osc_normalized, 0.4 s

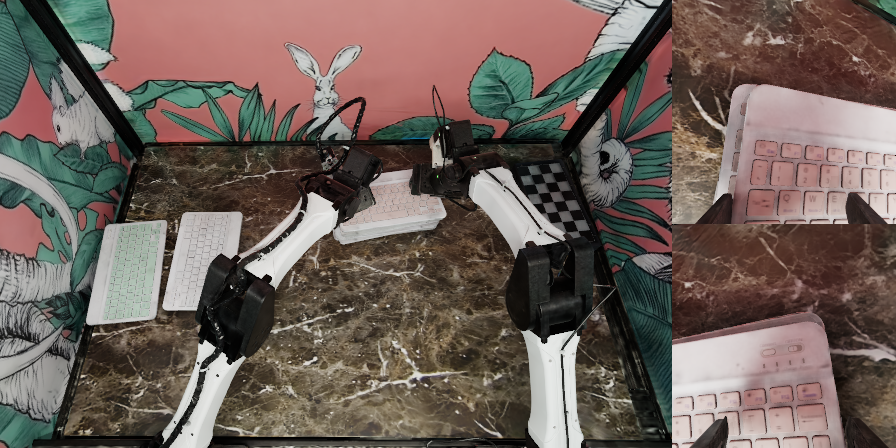R 572 -165 70, 45 21 -87, 2 -97 -22, 67. L 526 20 82, 55 -5 -84, 30 -92 25, 66. Camera 38 31 865, 48 2 -88, 0 -100 -2

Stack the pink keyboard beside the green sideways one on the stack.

[0.016, -0.016, -0.032, -0.011, -0.007, -0.012, -0.46, 0.010, 0.007, -0.037, 0.003, -0.004, -0.002, -0.45]
